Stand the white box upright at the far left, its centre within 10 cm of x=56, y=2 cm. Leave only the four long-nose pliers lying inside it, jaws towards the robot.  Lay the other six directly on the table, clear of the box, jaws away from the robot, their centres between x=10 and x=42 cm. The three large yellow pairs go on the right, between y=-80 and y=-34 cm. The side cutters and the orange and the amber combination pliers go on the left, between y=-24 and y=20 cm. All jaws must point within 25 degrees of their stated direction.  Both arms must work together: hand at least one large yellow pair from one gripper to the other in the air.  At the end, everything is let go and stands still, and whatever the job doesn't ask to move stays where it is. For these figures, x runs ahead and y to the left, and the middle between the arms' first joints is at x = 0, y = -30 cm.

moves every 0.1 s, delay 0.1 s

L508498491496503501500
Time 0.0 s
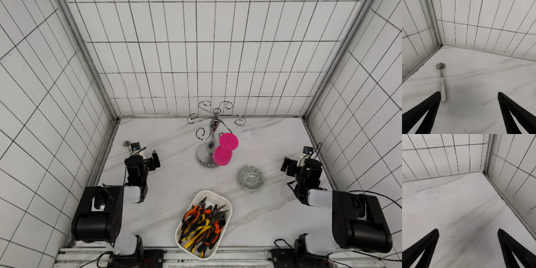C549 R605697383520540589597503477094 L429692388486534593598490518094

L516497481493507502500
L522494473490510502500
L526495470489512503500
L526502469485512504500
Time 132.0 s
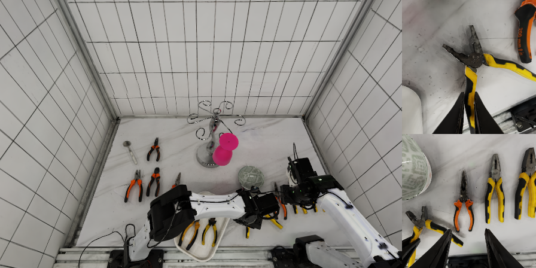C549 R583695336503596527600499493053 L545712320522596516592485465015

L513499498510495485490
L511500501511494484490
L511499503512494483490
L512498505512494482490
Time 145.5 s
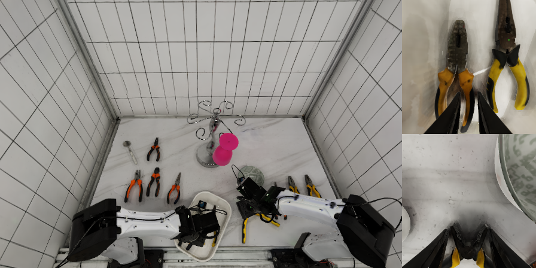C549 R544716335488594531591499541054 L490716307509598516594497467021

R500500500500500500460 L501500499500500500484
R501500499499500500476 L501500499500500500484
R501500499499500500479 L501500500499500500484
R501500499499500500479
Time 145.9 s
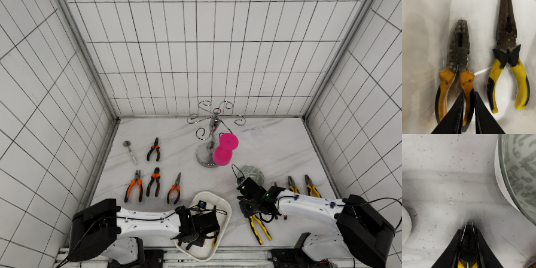C549 R544716336487594531591499541022 L490716307509598516594497467017

R501501499499500500479
R502497501500507500490 L501495500501500505490
R503494504500515499490 L502490500502499511490
R504494506500523499490 L503481501504499515490
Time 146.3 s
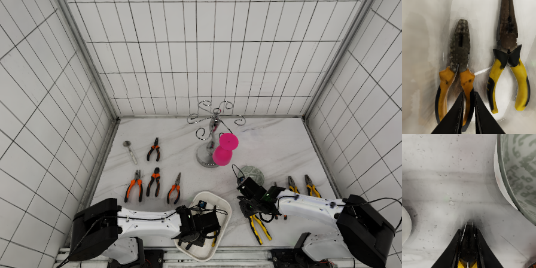C549 R544716336487594531592500539022 L490716307507598516594499467016

R504494509500527499490 L504472502505499516485
R503496511502526500490 L500460504506498510485
R501497511503523500490 L495456505506497506485
R499498512504520500490 L490458504505497504490
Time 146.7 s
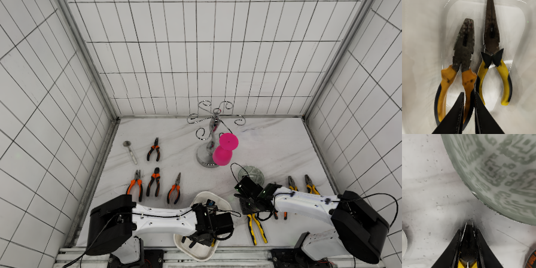C549 R546717336496595529598499518022 L494710307495598517593511466015

R498498511505514500490 L489468502504498503490
R496497511505510501490 L492470502504498502490
R496497511506506501490 L494471502503498501490
R495497511506505501490 L497470503504498499490
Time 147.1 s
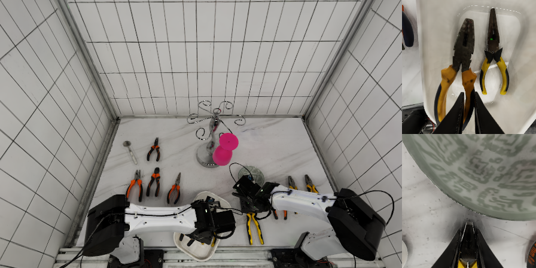C549 R547717336500596529600498507022 L492703307491598518593515467015

R495497511506504501490 L498471503504498498490
R495497511506503501490 L497474503504498498490
R494497511506503501490 L497475503504499499490
R494497511505502501490 L498476503504499499490
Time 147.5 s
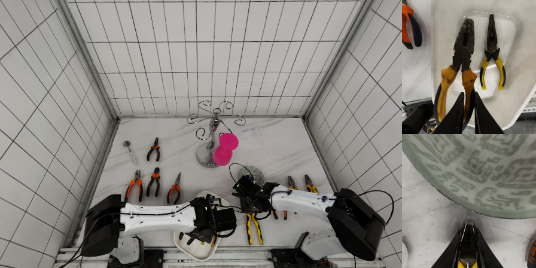C549 R547717336501596529600497505022 L492699307491598518593515467015

R494497511505502501490 L498476503504499498490
R494497511505502501490 L498477503504499498490
R494497511506502502490 L497479503504498498490
R494497511506502502490 L498481503504498498490
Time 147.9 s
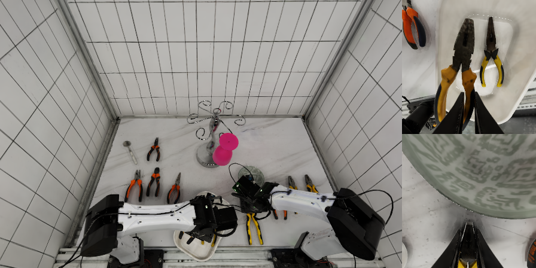C549 R547717336502596529600497505022 L492696307490598518593515467015

R494497511506502502490 L498483503504499498490
R494497511506502502490 L498484503504499497490
R494497511505502502490 L499485503504499497490
R494497511505502502490 L499485503504499497490
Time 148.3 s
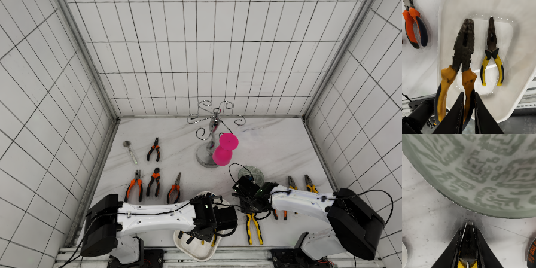C549 R547717336502596529600497505022 L492695307490598519593516468015

R494497511505502502490 L499487503503499498490
R494497511505502502490 L499492503
R494497511505502502490 L499497502
R494497511505502502490
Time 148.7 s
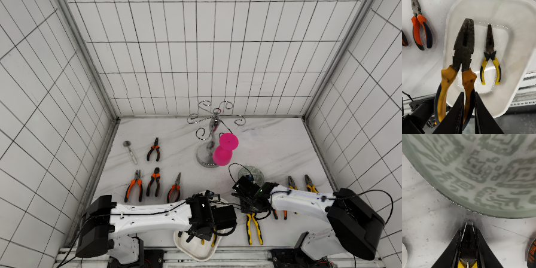C549 R547717336502596529600497505022 L492692307492597521594514469015

R494497511505502502490
R494497511505502502490
R494497511505502502490
R496498508504501501514 L491500511500497499490
R498498505503501501509 L481500522501495499490
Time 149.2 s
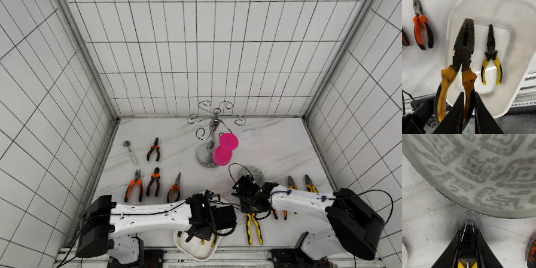C549 R547717336502596529600497504023 L492691308492597522594515469015

R500498501502500501507 L471499531501493499490
R502499497 L475502523500497501490
R504499495499499499505 L476504522500498502490
R504499495499499499506 L475506523500499502490
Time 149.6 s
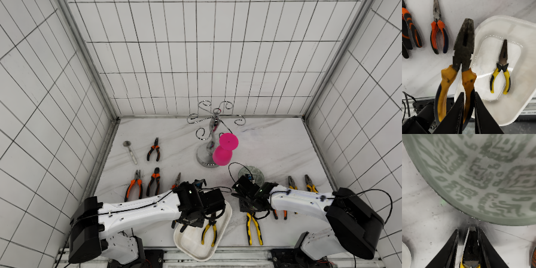C549 R546717338501595532600498504032 L485689316492597522597513479015

R504499495 L471507526500498502490
R504485492 L469505528500497501490
R505472489500500499500 L471504529501498500490
R504466488501500500500 L475505526501499500490
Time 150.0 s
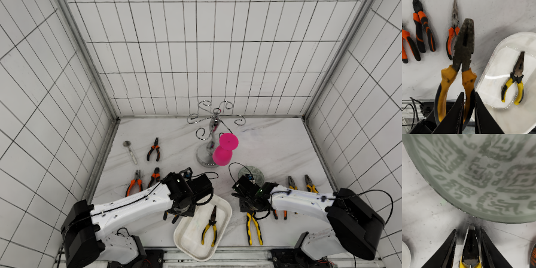C549 R547716337501595531600498504036 L475689325489597522598514487015

R513462490501501500500 L473506525500499500490
R525463489500503499500 L472507525500499500490
R529469489498503497500 L474507522500499499490
R535476492497503497507 L473508520501500499490
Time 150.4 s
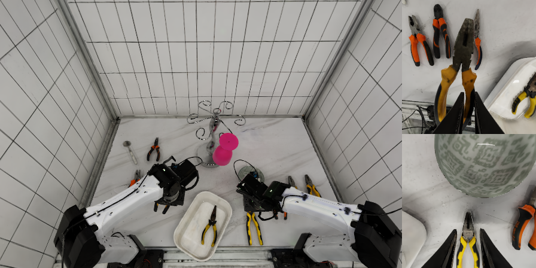C549 R549705335498594534600501502036 L464689333486597521599515496015

R540484494496502496507 L472509519501500498490
R537489494495500496500 L475509518501500498490
R534492492494498498500 L474509517501500498490
R532495490493497498500 L473510517501501497490
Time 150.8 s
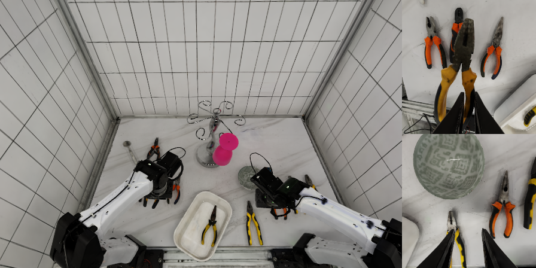C549 R560699336502594535600500495043 L452690338483597520599516503015

R527496490494497499500 L476510515501501496490
R525496489494496499506 L475511514502501496490
R525497489494496499506 L474511515502501496490
R523498489494496500500 L477511514502501496490
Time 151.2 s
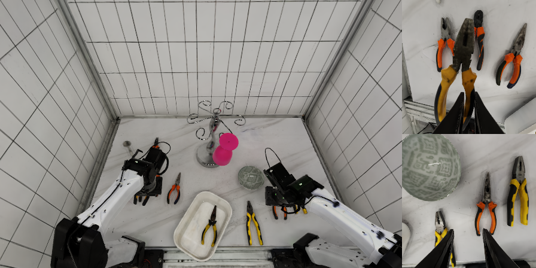C549 R569697337503594533600499492047 L441692341482597519598517509015

R522497489494496500500 L475511514503501496490
R521497490494495501500 L473513514503501496490
R518497490494495501500 L475512513503501496490
R508497491496495501500 L473512514504501496490
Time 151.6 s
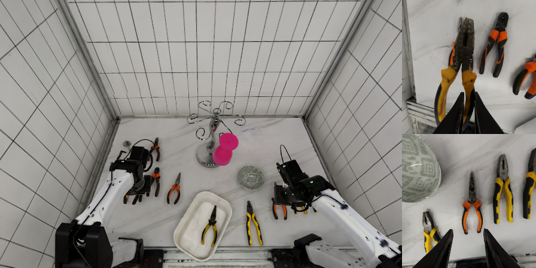C549 R578696336505595530599498490048 L429694343481597517597516516015

R499497493497494502500 L472514516504502496490
R497497494498495502500 L472515515504502496490
R497497495498496502500 L471516516504502496490
R497497495498497502500 L470516517505502496490
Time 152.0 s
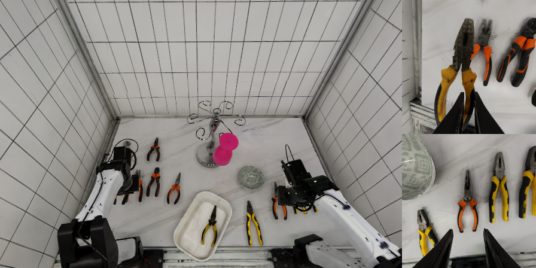C549 R580696335505596528600497492048 L417696343480597516596516521015

R497496495499497502500 L467516519505501496490
R497496497 L467522519505501497490
R498496499 L471525520506502497490
R499497500 L475525521508502497490
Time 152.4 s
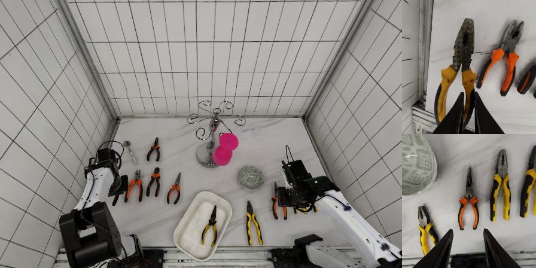C549 R579696334503596527600498494048 L406701344481597514595515527015

L484520519508503498490
L493521518507504498490
L499521517507505498490
L501523514506504498490
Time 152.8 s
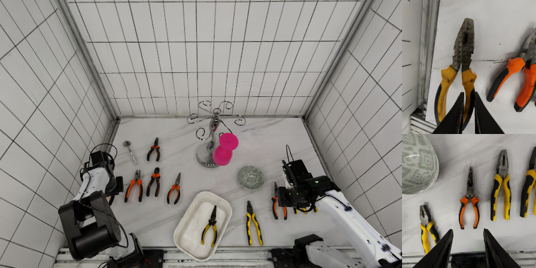C549 R579695334502596527600499495048 L400706346481597515595514528015

L502521512506504497490
L501518512506503498490
L501515513507503498490
L501515513507503498490
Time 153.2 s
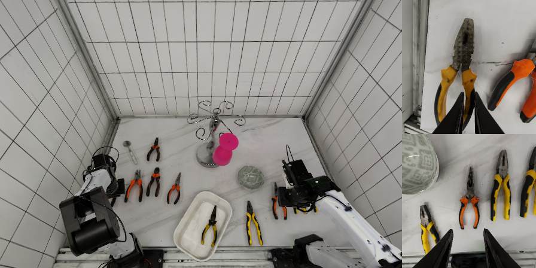C549 R579695334502596527600499495048 L400711346481597515595514527015

L501515512506503498490
L501516511506503497490
L501513511505503497490
L502510510505503497490
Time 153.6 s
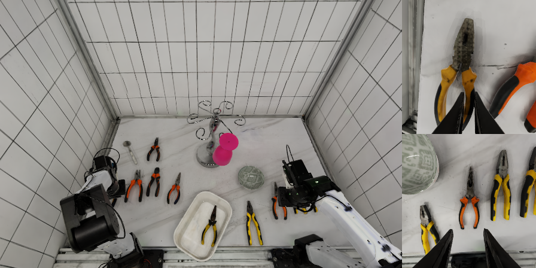C549 R579695334502596527600499495048 L399714346481597516595514527015

L502507510505503498490
L502506510506503498490
L503506510506503498490
L503506509505503497490
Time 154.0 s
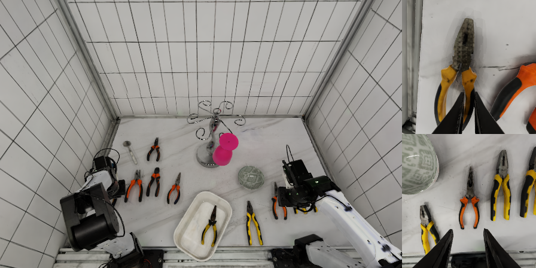C549 R579695334502596527600499495048 L399715347481597516595514527015

L502505508504502498490
L501503507504502499490
L501501505503501499490
L500500502
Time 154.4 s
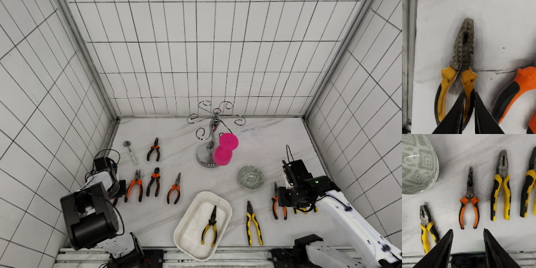C549 R579695334502596527600499495048 L400716348483597519596512526015

hold
hold
hold
hold
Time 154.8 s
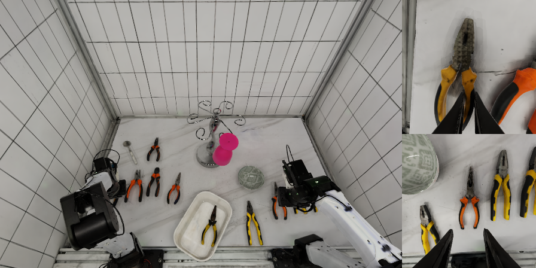C549 R579695334502596527600499495048 L400716349484596521596511526015

R502508513500501500493 L500499500500500500514
R503515526500501500493 L500499500500500500514
R502516527500501500495 L500499500500500500512
R501520531501500500489
R500520535503499500490 L501500498
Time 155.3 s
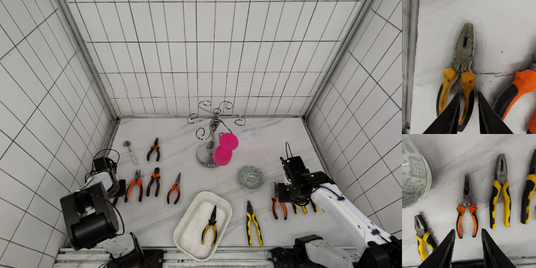C549 R581699340504597525600498492039 L399716349483596522596511526027

R500517530503499500495 L501500498
R499521524 L503486495
R499522518503498501500 L505471492
R500523513 L505465492
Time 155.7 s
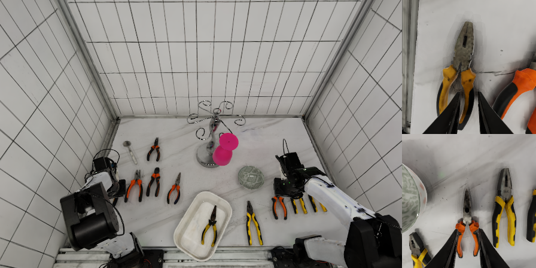C549 R581705348505596527600498491031 L400715349483596521596511526027

R500526506 L507460492
R499525503 L511463490497500499500
R498522502 L513467488495500498500
R499521500 L519472500495501497505
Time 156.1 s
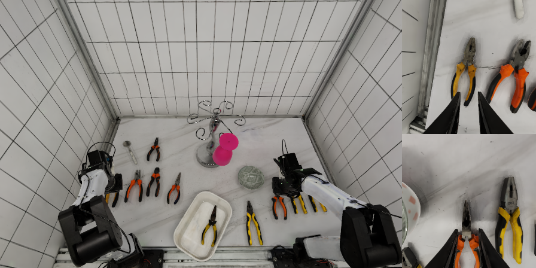C549 R581710352505596529600498491031 L400701349482595524596512526027

R499522499 L524477511496502496505
R499522498497499500500 L526482517496503496500
R499518496497499500500 L525494522496503495506
R499513495497499500500 L524503526495502495506
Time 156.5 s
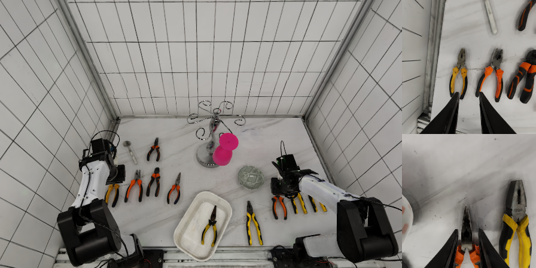C549 R581714354505595530600498491031 L406691355484595526597511521033

R499510493 L524508530496502495500
R499510492497498501500 L524508533497503496505
R499510491497498501500 L524506535499503496505
R499511491496499500500 L523506537499503496500
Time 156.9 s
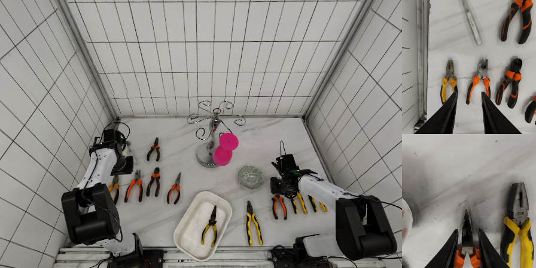C549 R581714354505595530600498491031 L412692365488596524599508515040

R499509492497499500500 L524506538499503496506
R499505496 L524507538499503496506
R499503497 L525508536499503496500
L525508536499503495505
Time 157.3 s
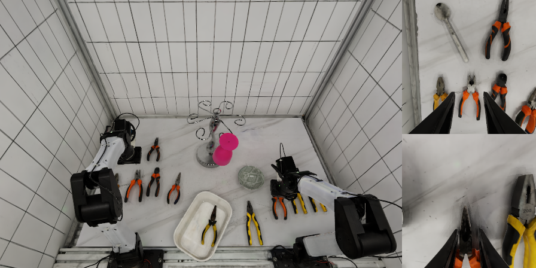C549 R582717352504596528600498491031 L418693379492596526599506509046

L525509535498503495505
L524508532498503496500
L520508521497502497500
L517509515497502497505
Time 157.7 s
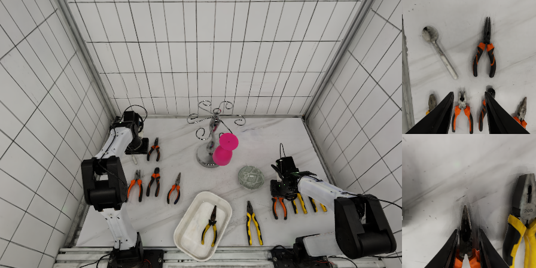C549 R582717352504596528600498491031 L424694392496596528600503504050

L515509513496501497505
L514510514496501497500
L514510512496501497500
L513510507496501497500
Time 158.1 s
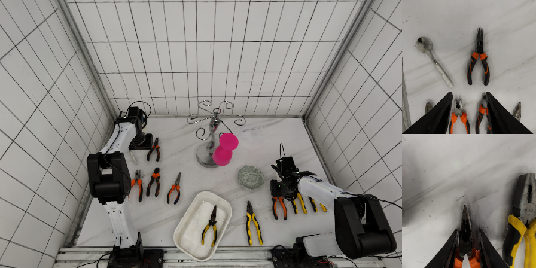C549 R582717352504596528600498491031 L427694398498596528600501502054

L512509505496501498500
L511509505497501498500
L512510505497501498500
L511510505497501498500
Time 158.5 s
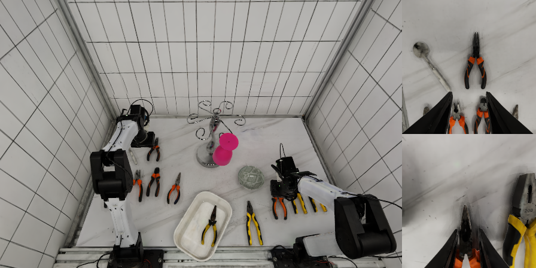C549 R582717352504596528600498491031 L429694400499596528600500501054

L511510505497501498500
L509509503497500498500
L508509500496500499500
L507509498496500499500
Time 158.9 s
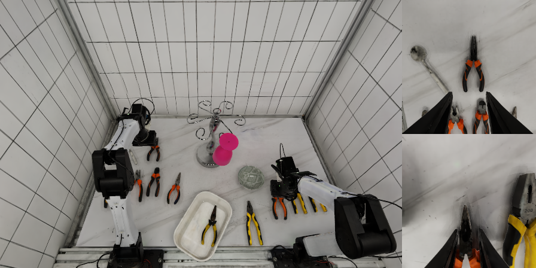C549 R582717352504596528600498491031 L430694402500596528600500500054

L507510498496500499500
L506510498497500499500
L506510498497500499500
L505509498497500499500
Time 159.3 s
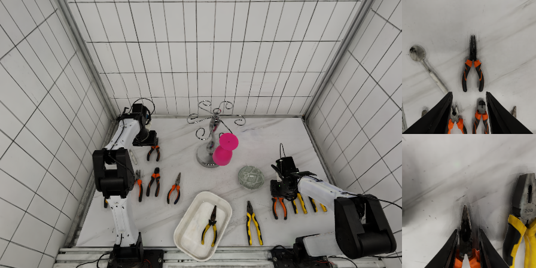C549 R582717352504596528600498491031 L430695402500596527600500499054

L504506498
L502503499
hold
hold
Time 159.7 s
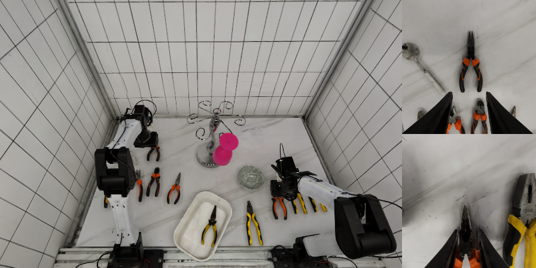C549 R582717352504596528600498491031 L432697402501597524600499499054

hold
R499500500
R497500500
R497500500500500500469
R497500500500500500469
R499500500499500500485
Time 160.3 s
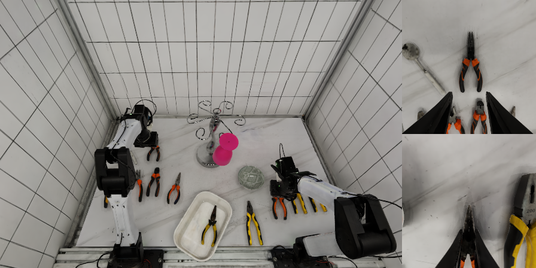C549 R581717352504596528600499492016 L432697402501597525600499500054

R499500500499500500485
R499500500499500500485
R499495500 L501506514502500500489
R499490499 L503513527505501500489
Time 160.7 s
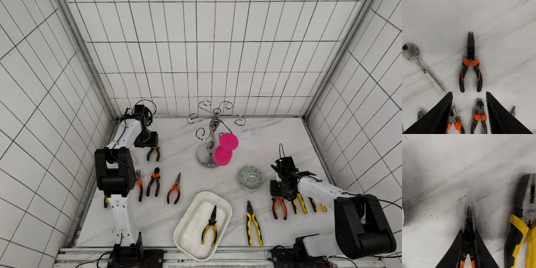C549 R581717352504596528600499492016 L432697402501597525600499500053

R499489499 L503514528505501500493
R500481501 L504517532506501500486
R500474503 L503516537508502499486
R500473505504501501490 L503510535509501499493
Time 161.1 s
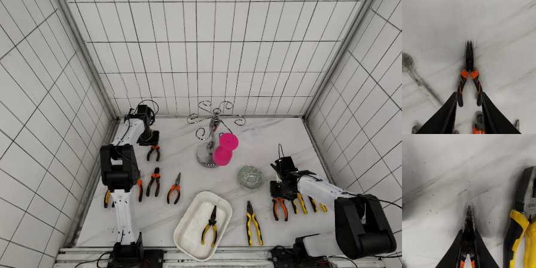C549 R581716350504597524600498493016 L432702410502596527600499499035

R498464502504501501490 L502515527506501500500
R496458497 L502518521504501500500
R495457495 L501517519504501500500
R496458494 L501515514503501500500
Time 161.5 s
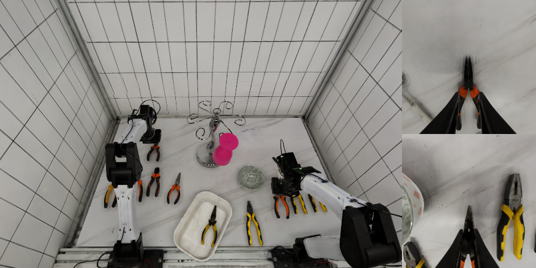C549 R580707350503596527600499493016 L433708417502595531600498498031

R498465491 L500511511503501500500
R500469491 L500506510504501500500
R501472493 L500505510504501500500
R501474495 L500505508503501500500
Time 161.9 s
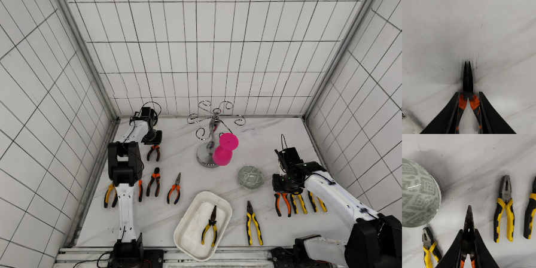C549 R578698348503596526600499493016 L433712419503595531600498498031

R501477497 L500507506
R502481499 L500506505
R503485500503502499490 L500507505
R503487502503502499490 L500507506
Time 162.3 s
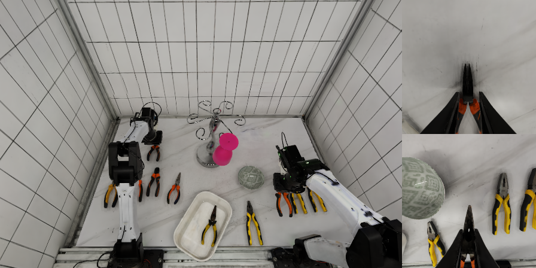C549 R577694347503597525600499493016 L433713420503595532600498498031

R503488503504501499490 L500509508
R503488504504501499490 L500510508
R503488505504501499490 L500509507
R502489505504501499490 L500505506
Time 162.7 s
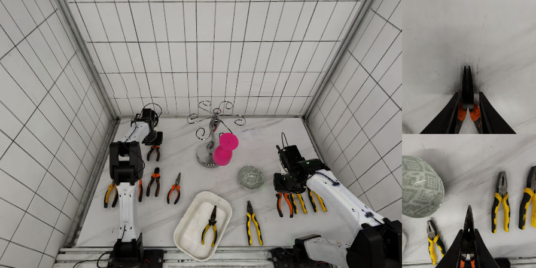C549 R578693346503597525600499493016 L433716420503595531600498498031

R502493503 L500501506
R501498501 L500500505
L500501505
L500501504
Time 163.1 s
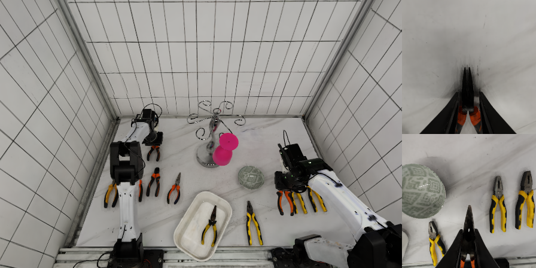C549 R578691347504596528600498492016 L433717421503595532600498498031

L500501504
L500501503
L500502502
L500502500
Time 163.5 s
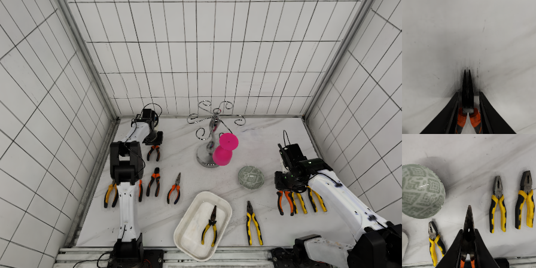C549 R578691347504596528600498492016 L433716422503594533600498498031

L500502499
hold
hold
L500502499
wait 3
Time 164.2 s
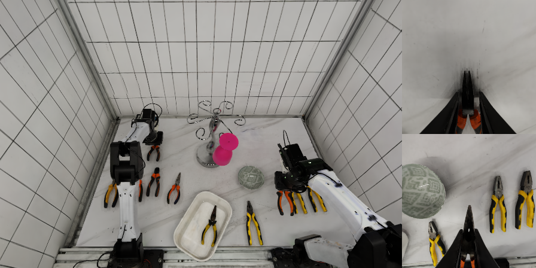C549 R578691347504596528600498492016 L433717422503594534600498497031

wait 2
L499500499
hold
L499500499500499500469
L499500499500499500469
L499500499500499500484
